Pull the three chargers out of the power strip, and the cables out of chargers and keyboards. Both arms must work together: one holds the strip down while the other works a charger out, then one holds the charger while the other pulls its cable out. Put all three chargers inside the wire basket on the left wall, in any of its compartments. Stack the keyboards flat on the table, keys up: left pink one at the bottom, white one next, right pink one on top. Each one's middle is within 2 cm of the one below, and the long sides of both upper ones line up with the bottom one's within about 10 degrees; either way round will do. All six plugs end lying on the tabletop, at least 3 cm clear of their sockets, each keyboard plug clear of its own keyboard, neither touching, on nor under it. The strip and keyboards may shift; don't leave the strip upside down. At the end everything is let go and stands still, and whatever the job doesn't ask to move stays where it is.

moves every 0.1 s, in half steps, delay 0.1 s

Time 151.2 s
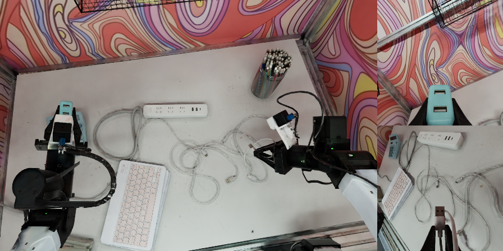C569 R547669289431567526569551551013 L423629306491494599590542511026

R662610468570430449490 L397436459490408454490
R631606472561436456490 L398438453488408454490
R598600476550444463490 L400442447488410456490
R544594486534456476490 L400452439488410458490
R505584497520468489490 L402470438486412458490
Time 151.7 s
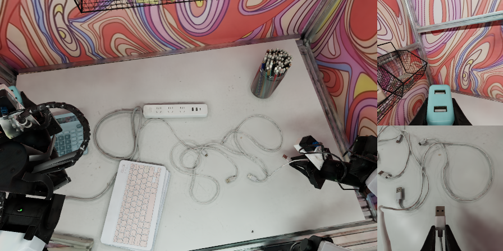C569 R576688286442574534559509580013 L407609303443503582581515556026

R490570501509482495490 L400502437480414459490
R490560501502490500490 L397520431477416460490
R490538499 L398534425479422465490
R492524497495498505490 L408538422480430469490
R489514492493500505525 L431538428481444477490
